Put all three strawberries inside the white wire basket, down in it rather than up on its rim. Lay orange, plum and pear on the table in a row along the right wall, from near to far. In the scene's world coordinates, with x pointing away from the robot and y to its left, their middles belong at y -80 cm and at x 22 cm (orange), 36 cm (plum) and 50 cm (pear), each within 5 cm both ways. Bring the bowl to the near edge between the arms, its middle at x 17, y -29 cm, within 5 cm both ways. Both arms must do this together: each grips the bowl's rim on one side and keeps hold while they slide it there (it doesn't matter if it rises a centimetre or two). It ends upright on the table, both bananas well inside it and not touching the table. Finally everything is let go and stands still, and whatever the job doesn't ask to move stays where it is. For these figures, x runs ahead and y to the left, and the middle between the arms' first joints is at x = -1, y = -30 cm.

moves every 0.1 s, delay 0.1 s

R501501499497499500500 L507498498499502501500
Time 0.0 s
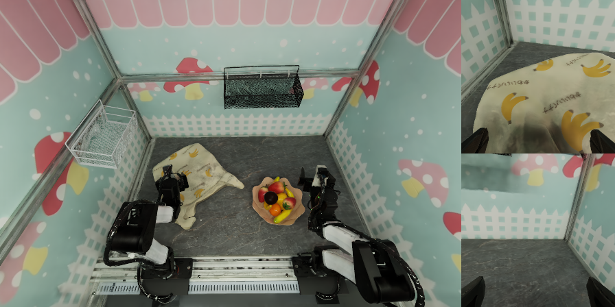C550 R592675371518500598598490482094 L425700381471534590596504529094

R502502498495499499500 L515495496499505501500
R505502497489498498500 L527491492498509503500
R508502496484497497500 L536486489498512504500
R509504496478495496500 L541486487496513504500
R508511494473493495500 L540490485494513505500
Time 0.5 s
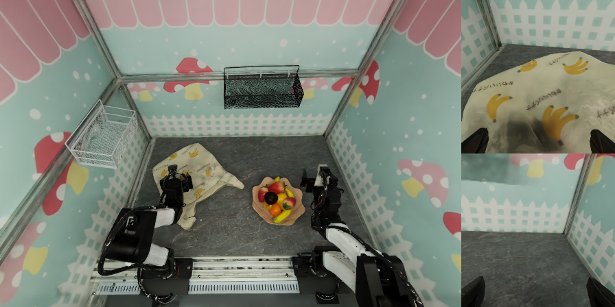C550 R594674370517509598598487484094 L434697380480534592598506519094

R506521493469492495500 L538493484493513506500
R505526490467491495500 L537492486494512506500
R504526488467490496500 L537488487495512506500
R504522487468490497500 L538485489495512506500
R504521487469490499500 L538482489496511506500
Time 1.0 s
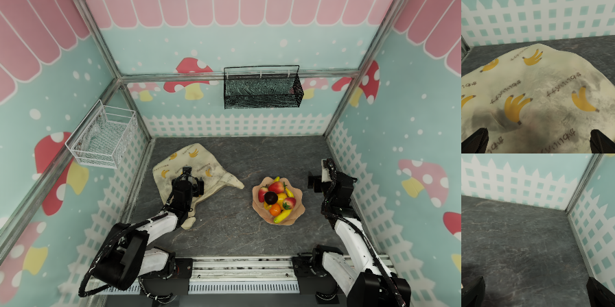C550 R599676368513538591598478495094 L452694373498539592599511498094

R504520485469489500500 L537482489496511506500
R504518484470489501500 L536485488496511507500
R504516483471488502500 L535485488496511507500
R503515483472487503500 L536485488497511507500
R503514482472487505500 L537484489498511506500
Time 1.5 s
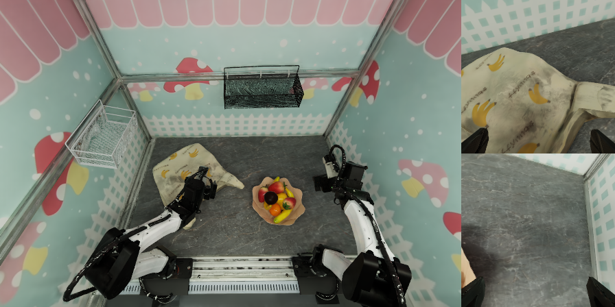C550 R604681366505568573597480512094 L469690369513545588596516478094

R502513481472487506500 L537484489498510506500
R502512480472488507500 L537486489498510506500
R500511480475489507500 L538489489497510507500
R499510481478490507500 L538492489497510507500
R498508481481491506500 L538493490497510507500
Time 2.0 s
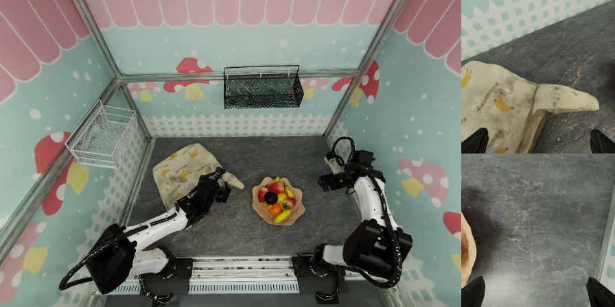C550 R609685363495587548596491527094 L487685363526549583589520460094

R496504485486493505500 L538493490498510507495
R495502488491495504500 L539493489498510507495
R495500490494496504500 L539493489499510507500
R496499493497497503500 L540494489499509507500
R497498496498498503500 L540495490499509507500
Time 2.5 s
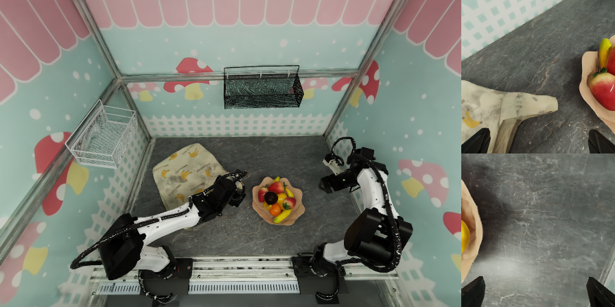C550 R609687359489593535594498533094 L504684358536554576580524445090

R497498497499498502500 L540496490499509507500
R497498498 L539497490500509507492
L540498489500509506492
L540499489500509506495
L541499489500509506495
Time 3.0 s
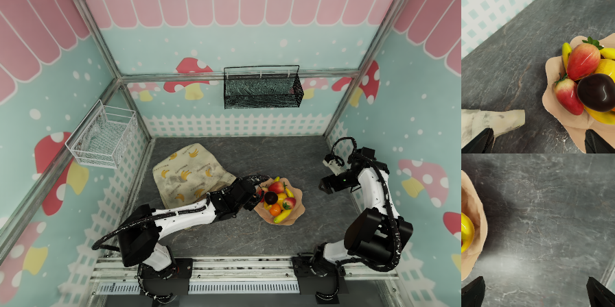C550 R608686358487593534594500535094 L522684353542559569569529433084

L542500489500510506495
L542501488500510506500
L542502487500510507494
L543503486499510507494
L542503486499510507500
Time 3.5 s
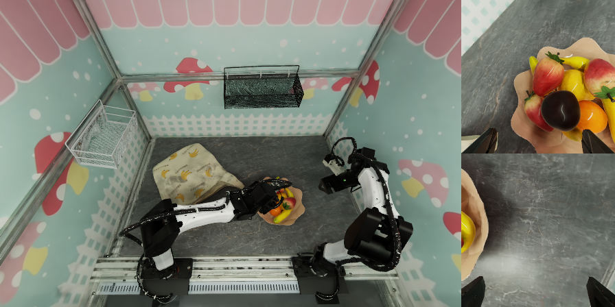C550 R608686358486593534594501535094 L539686349547562563557533425077

L542503486499511507495
L538504487499510507495
L534505487499509506500
L527505489499508506500
L516504492499505505500
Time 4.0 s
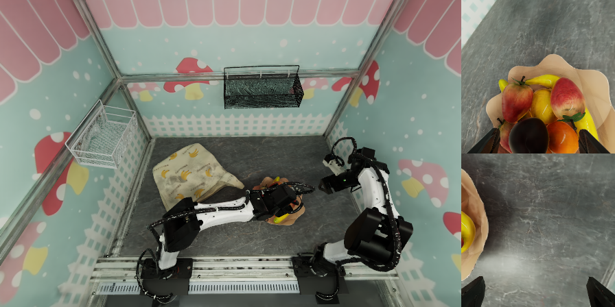C550 R608686358486593534594501535094 L555687344550566556546535418072

L514502494499505504500
L513502494500504503500
L515501494500504503500
L514502493500504503500
L513502493499504503500
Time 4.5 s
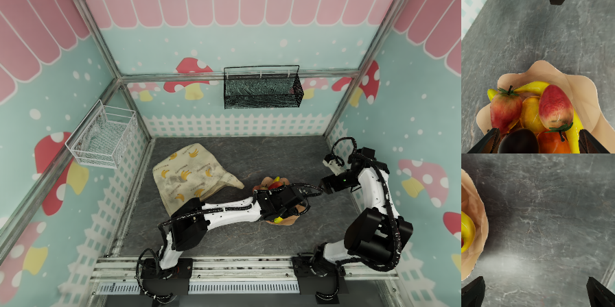C550 R608686358486593534594501535094 L561688343550568553540536416072

L511501495499503502500
L511501495500503502500
L511502495500503502500
L509501495500503502500
L506501496
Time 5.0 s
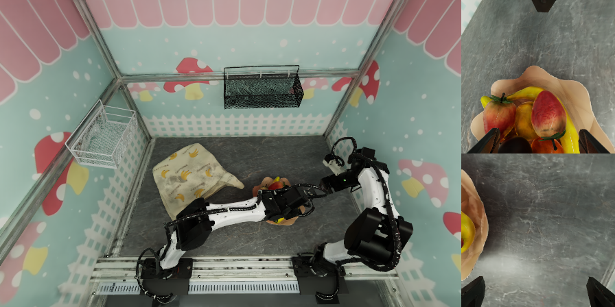C550 R608686358487593534594501535094 L564688342551569551537536414072

L504500497
L504499497
L504499498
L504499498
L503500498
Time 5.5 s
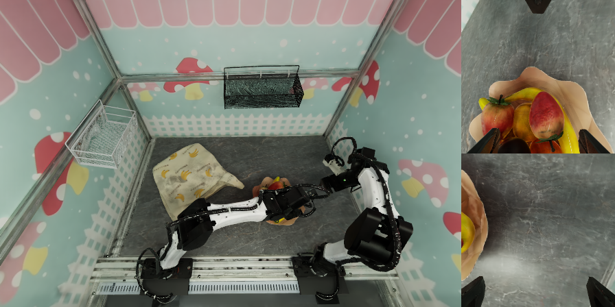C550 R608686358487593534594501535094 L565688341551570551536537414072

L501501498
hold
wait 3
L501503501
L501506502
L503518506499499499500
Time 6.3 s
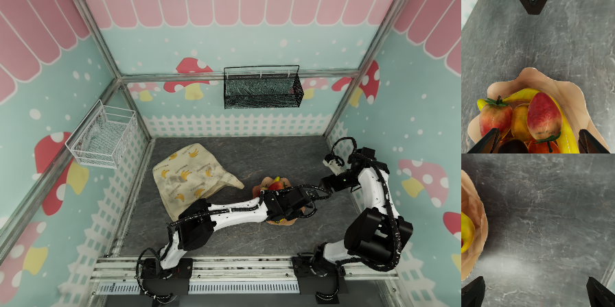C550 R608686358487593534594501535094 L566689340551570550535537414072

L505527510
L505538514
L504547515499499498500
L502543516
L501531515
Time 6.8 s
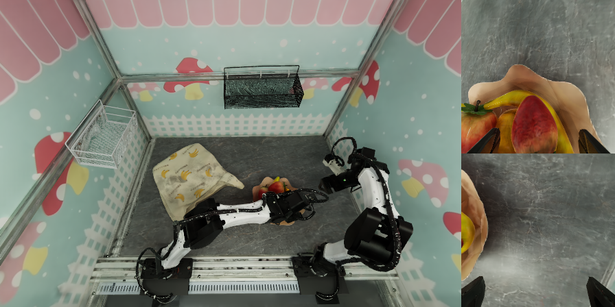C550 R608686358487593534594501535094 L568701342550571549534536413072

L502519512501499497500
L502507508501500496500
L501504506
L498506506500500499495
L496508506500499500495
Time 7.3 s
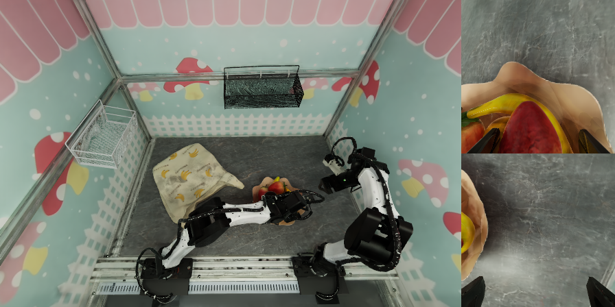C550 R608686358487593534594501535094 L569706344552570549535535413071

L495508506500499500493
L496507505500499500493
L495507505500499500493
L495507505500499500493
L495505504500499500493
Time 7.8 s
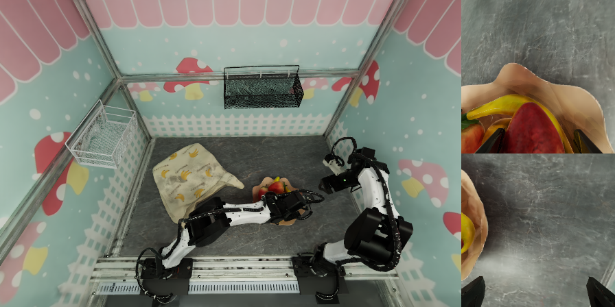C550 R608686358487593534594501535094 L569706345552570549535535413061

L495502502500499500493
L496487497500499500493
L497473491500500500493
L495460487500500499493
L494445486500500498493
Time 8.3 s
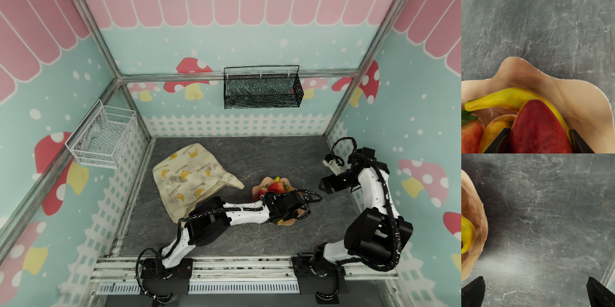C550 R608686358487593534594501535094 L568708345551571549535535413051

L495432483501500496493
R499500500499501501500 L489427487502499493495
R498500500 L478431493502497493506
R497500500 L469440497501495494500
R484500499495505501500 L460454501501493496500
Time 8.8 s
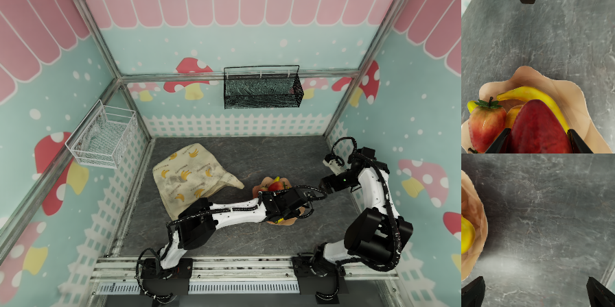C550 R608686358487593534594501535094 L565691341554569548534535413050

R472500497491508502500 L456465503500492497500
R462499496488511503500 L452470508500490498500
R459498493486514503500 L451468511501490497500
R459499491485518503500 L451465511502490496500
R466502490486517503500 L458468508502491495500
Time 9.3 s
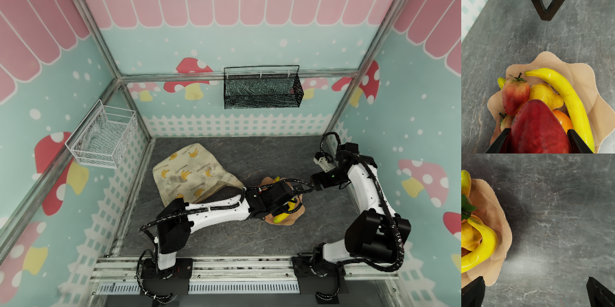C550 R596685359487596527596505529094 L550681342551569551540533415050

R466503489485518502500 L459468507502491495500
R465503489485519501500 L458470507501490496500
R461502490485519500500 L454471508501490496500
R458503490485519499495 L451469509501489496500
R460504489486521498495 L449469508502488496500
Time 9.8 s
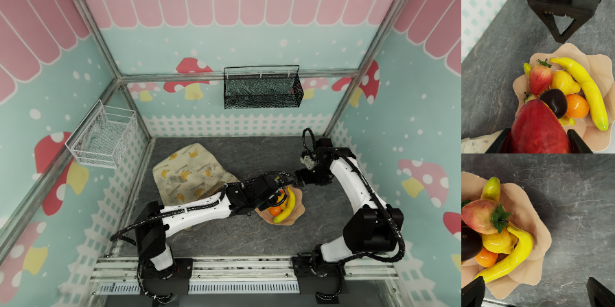C550 R579685358488598514599510513093 L536673345549566556549532419050

R461504489486521496500 L450470507502488497500
R462505489487521494494 L450472507501488497500
R462505490488521493495 L449474507501488498500
R463506489488521492500 L449476507501487498500
R464506489488522490494 L449476505501487498500
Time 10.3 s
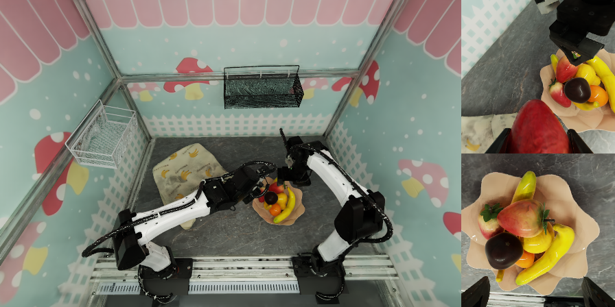C550 R560686357493600502600507494084 L519663349545564563560531426050

R464506489489522489495 L449476505501487498500
R465507489489521488500 L449477505501486498500
R476506488491518490500 L448477505501486498500
R487504489492515491500 L448478504501486498500
R495503489493512492500 L448477504502486498500
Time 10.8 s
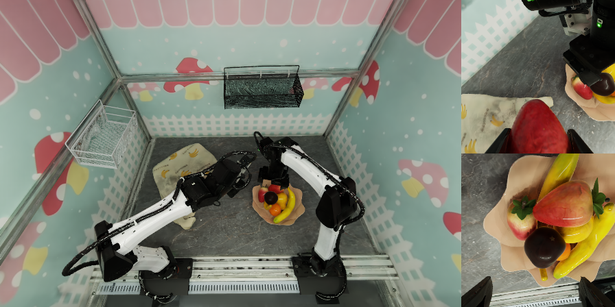C550 R543688355500600493597498475080 L503655353537562569570530436050

R500501492495508493500 L449475503502485497500
R503502492496505494500 L449474503502485497500
R504503491496502495500 L450473503502485497500
R505502493497501495500 L450469504503485497500
R505502494497501495500 L451467503504485496500
